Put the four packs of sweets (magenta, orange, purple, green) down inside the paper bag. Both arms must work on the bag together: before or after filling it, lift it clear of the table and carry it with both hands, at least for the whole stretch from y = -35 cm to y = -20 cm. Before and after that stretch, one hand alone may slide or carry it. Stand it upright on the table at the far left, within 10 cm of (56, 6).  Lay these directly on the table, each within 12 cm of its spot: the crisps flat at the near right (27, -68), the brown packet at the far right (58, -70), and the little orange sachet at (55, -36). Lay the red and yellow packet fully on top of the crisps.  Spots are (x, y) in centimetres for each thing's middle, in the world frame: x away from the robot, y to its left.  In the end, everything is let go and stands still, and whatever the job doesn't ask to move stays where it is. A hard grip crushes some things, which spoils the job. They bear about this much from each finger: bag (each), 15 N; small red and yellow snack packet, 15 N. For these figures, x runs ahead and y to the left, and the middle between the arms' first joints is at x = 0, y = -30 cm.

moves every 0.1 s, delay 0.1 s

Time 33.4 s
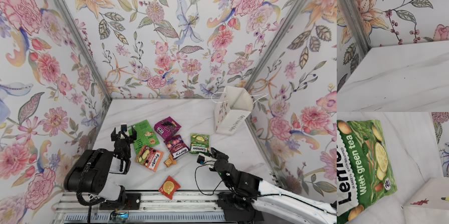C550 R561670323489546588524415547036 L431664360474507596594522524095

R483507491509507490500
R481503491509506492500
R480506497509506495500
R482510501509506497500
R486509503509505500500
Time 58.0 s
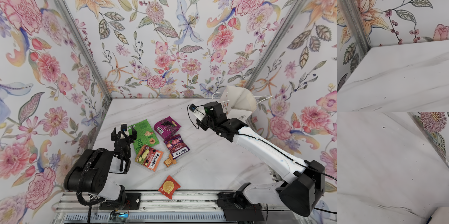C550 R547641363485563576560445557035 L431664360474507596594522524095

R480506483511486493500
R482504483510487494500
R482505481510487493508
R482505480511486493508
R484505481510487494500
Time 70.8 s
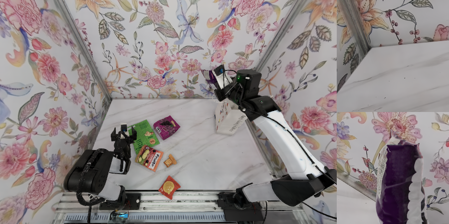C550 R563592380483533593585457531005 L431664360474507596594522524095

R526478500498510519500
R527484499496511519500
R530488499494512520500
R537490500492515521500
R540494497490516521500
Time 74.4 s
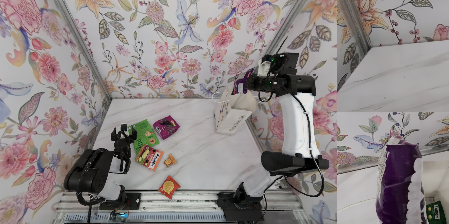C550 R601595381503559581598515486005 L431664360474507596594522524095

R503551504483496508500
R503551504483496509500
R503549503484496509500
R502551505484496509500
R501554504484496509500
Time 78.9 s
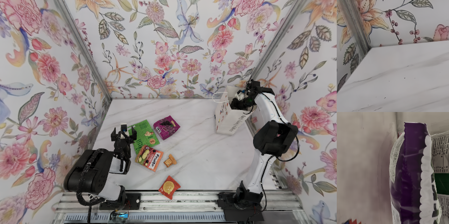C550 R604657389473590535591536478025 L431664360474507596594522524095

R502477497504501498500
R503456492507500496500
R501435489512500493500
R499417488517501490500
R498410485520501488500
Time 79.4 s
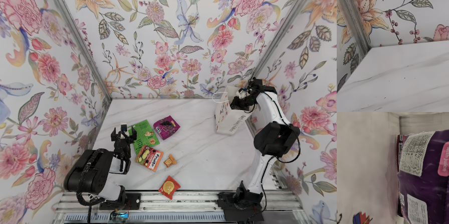C550 R604650388474588539591535480025 L431664360474507596594522524095

R499413484519502487500
R497423478517503485500
R497432473515504483500
R498440463512506480500
R499443457512507478500
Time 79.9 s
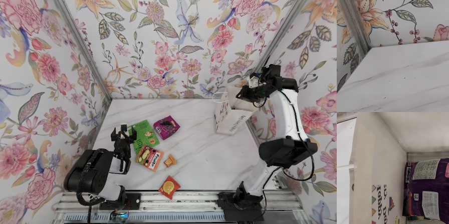C550 R603620382488579561596525487025 L431664360474507596594522524095

R501447454511508477500
R504450453510509476500
R508466469507508481500
R510484482503507487500
R512497493499505492500
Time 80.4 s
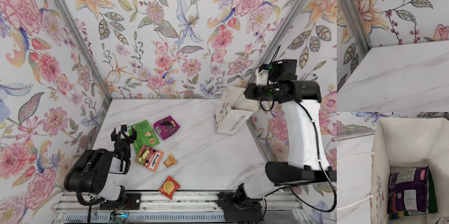C550 R599600368508568573599506484025 L431664360474507596594522524095

R509503498498503494500
R506501499499502495500
R505500499499502496500
R503500499499501497500
hold
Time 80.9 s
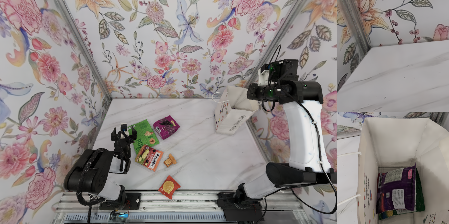C550 R602600366513569572598501481025 L431664360474507596594522524095

hold
hold
R499498501
R500498501
R500497500
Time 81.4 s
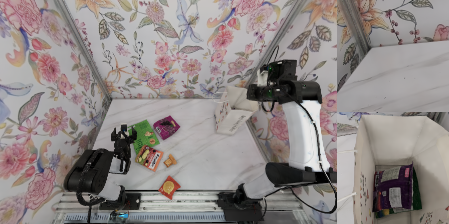C550 R602600366515569571598499480025 L431664360474507596594522524095

hold
hold
hold
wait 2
R488509504498493498500
R476518509495486496500
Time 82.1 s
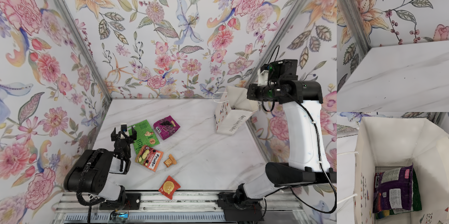C550 R602600366515569571598499480025 L431664360474507596594522524095

R476519509495486497500
R471522511494483496510
R470525513494481496510
R473522512495483496506
R470525512495481496500
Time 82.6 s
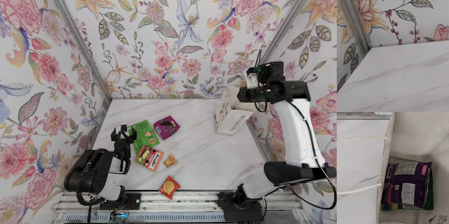C550 R594605368507573568600494497034 L431664360474507596594522524095

R468526511495480496500
R472521509496483497500
R469524508496481497500
R466526507495480496500
R471523505496483497500
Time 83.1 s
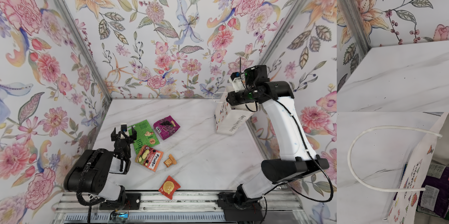C550 R582614371495578562597489522034 L431664360474507596594522524095

R468524505496481497500
R467527503495479497500
R471523503496482498500
R467526501496480498508
R465528498496479498508
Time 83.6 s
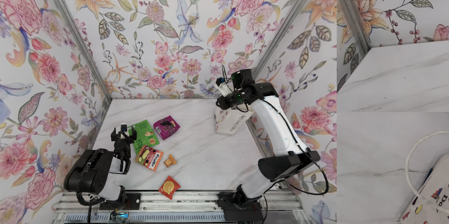C550 R571622372485582555589487544036 L431664360474507596594522524095

R471524498496482498505
R468526497496480498500
R466528496496479498500
R471525495496482499500
R467527493496480499500
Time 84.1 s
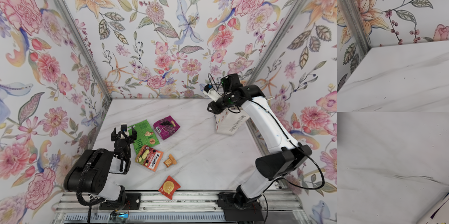C550 R560630370477586546575486564042 L431664360474507596594522524095

R466528491496479499500
R471525492496481499500
R468527489495480500500
R468529487495478500500
R472526486496481500500
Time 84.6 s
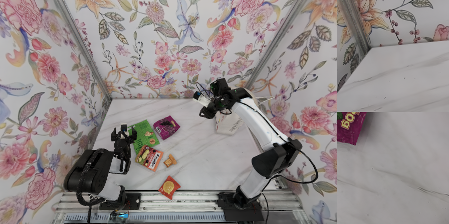C550 R550638367469588537558487580042 L431664360474507596594522524095

R470528483496480500509
R468529482496478500509
R473525485496481501505
R471527482495480501500
R470529479495479501500
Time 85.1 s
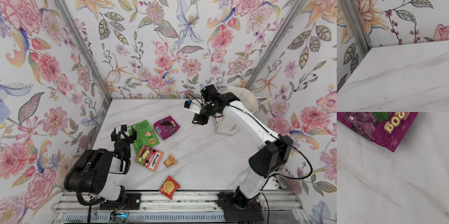C550 R540645363464589526539489592050 L431664360474507596594522524095

R474526480495481501500
R473527476495480501500
R473528474495478502500
R477525476495481502500
R475527473494480502500
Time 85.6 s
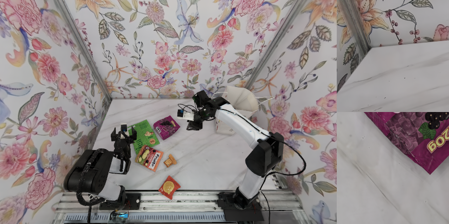C550 R530654356459590514514491599050 L431664360474507596594522524095

R475528471494478502500
R479525473494481502500
R478527469494480502509
R478528466493479503509
R481524469494481503505
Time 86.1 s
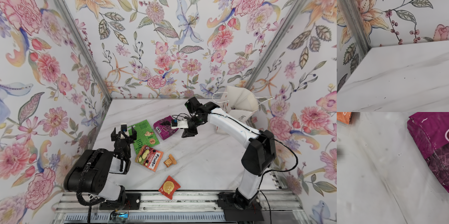C550 R521661348457590501490494599056 L431664360474507596594522524095

R481526466493480503500
R481527463493479503500
R485523466493482503500
R485524463492481503500
R487522465493481504500
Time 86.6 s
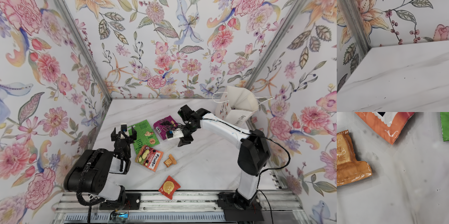C550 R514669338456589489469496595059 L431664360474507596594522524095

R488522465493482503500
R492518471493486502500
R494516474493489502500
R496514476493490502500
R497515475492491502500
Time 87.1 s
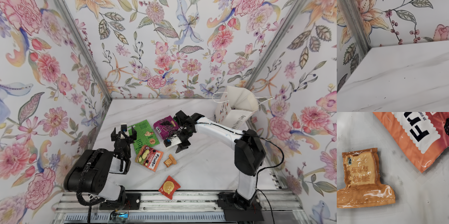C550 R509674331457588479451496587059 L431664360474507596594522524095

R497514475492491501500
R498513477492492501500
R499512478493493500500
R500512478493494500500
R501512478492494500500
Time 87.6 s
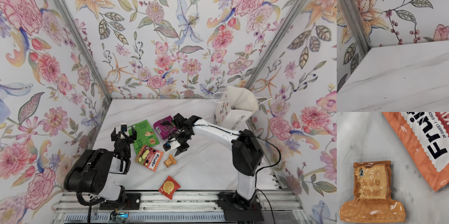C550 R507676326457586474443496582059 L431664360474507596594522524095

R501512479492495500500
R502510482492496500500
R503509484493497499500
R503508485493498499500
R503508486493499499500
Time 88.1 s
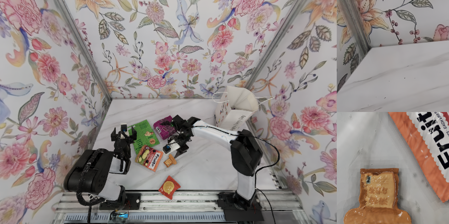C550 R506677324457586472440496580059 L431664360474507596594522524095

R503508486493499498500
R504508486492499498500
R503506488493499498500
R503504491495499499500
R503501493497500499500
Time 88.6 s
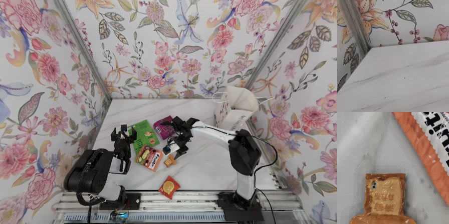C550 R506679322457585468439499579059 L431664360474507596594522524095

R502500496
R501498498
R500498500
R500498501
R500498501
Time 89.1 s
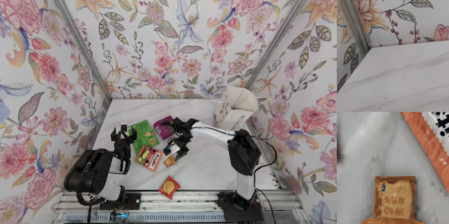C550 R507680321458584466438501579059 L431664360474507596594522524095

R500498501
R500498501
R500498501
R500498501
R500498501
R500498501
R498503500
R496508498
R494513496
R492516496
R489518497
R488521498
R488523498
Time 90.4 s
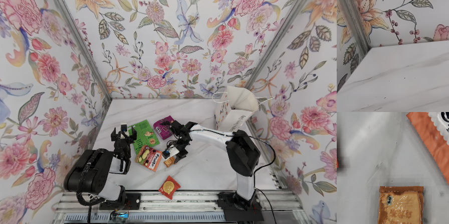C550 R505683318458584465438502578059 L431664360474507596594522524095

R489525498
R491524499
R492521500
R493519501
R493518501
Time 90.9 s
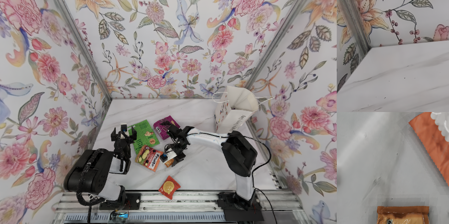C550 R502688315458584466438501579059 L431664360474507596594522524095

R495517501
R496518500
R496518500
R497517500
R497515501
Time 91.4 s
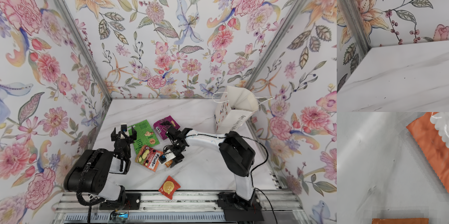C550 R501691315457584466438501579059 L431664360474507596594522524095

R499513502
R499512502
R499512502500500498473
R500512502500500498473
R500510502500500498485
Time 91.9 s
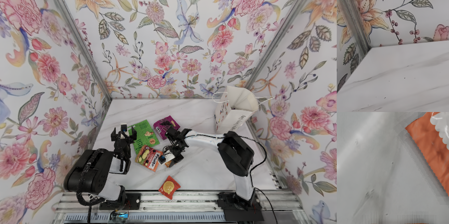C550 R500692314457584466438501579041 L431664360474507596594522524095

R500507502
R500507502
R500507502
R501507502
R502507502
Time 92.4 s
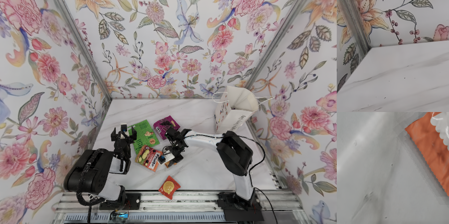C550 R500693314457583465438501579035 L431664360474507596594522524095

R502507502
R502507502
R502507502
R502507502
R502507502
R502507502
R502507502
R502507502
R502507502
R502507502
R502507502
R503484503
R503461504502501498500
R508455517502507499500
R513452527501513501500
R515458526500514502500
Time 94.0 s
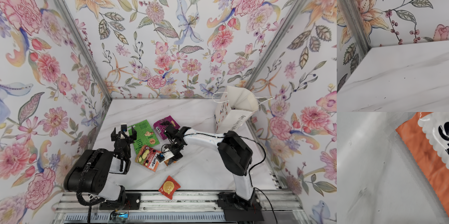C550 R499689317459585467440502580035 L431664360474507596594522524095

R518464535501518502500
R518469539502520503500
R514472534502517503500
R514473537503518504500
R515473540503519505500
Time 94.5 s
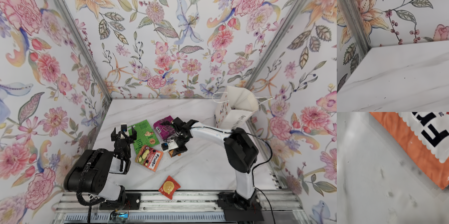C550 R507686328456586474459506591035 L431664360474507596594522524095

R511473537504517505500
R513473541505519505500
R513473543505520505500
R510473539506517505500
R512473544506519505500
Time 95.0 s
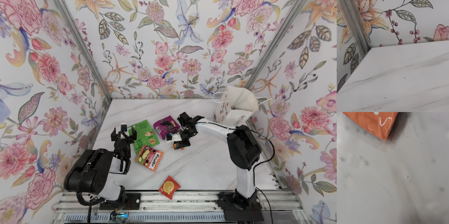C550 R514686341452586484481507598035 L431664360474507596594522524095

R512473546506520505500
R510474542506518505500
R513477545505519505500
R514480546505520504500
R512481542504517504500
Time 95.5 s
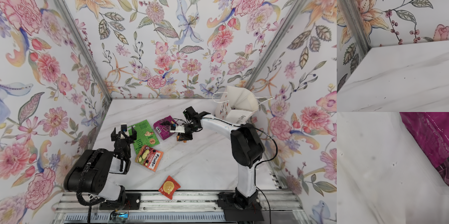C550 R519683354450586498503504600035 L431664360474507596594522524095

R514483544504519503500
R516484546504520503500
R514483541504518503500
R516483545504519503500
R517482547505520503500
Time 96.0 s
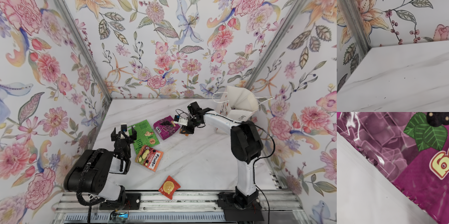C550 R525684367451587509526504597035 L431664360474507596594522524095

R514482543505518503500
R517482545505519503500
R518482547505521503500
R516481543505518503500
R518481545505520503500
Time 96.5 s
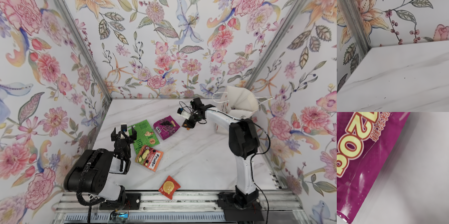C550 R531684381455587520547503588035 L431664360474507596594522524095

R519481547505521502500
R517481543505519502500
R520481544505520502500
R522482544504521502500
R520482540504519502500
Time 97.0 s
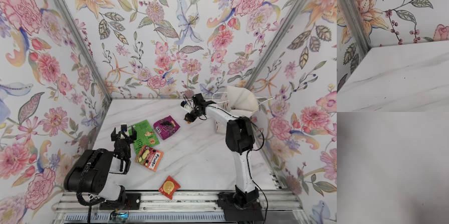C550 R536684395462587532566501576035 L431664360474507596594522524095

R522487541503520502500
R523491539502520501500
R520491534502517501500
R516498523502512501500
R512502514502508501500
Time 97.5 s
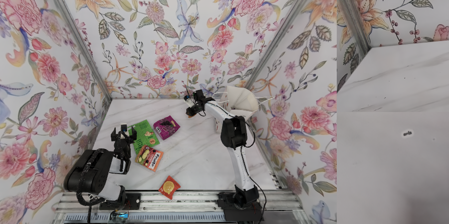C550 R542686408470587540580501560035 L431664360474507596594522524095

R508502512503505502500
R506500512504503502500
R505500511505503502500
R506499510505502502500
R505498510505502502500
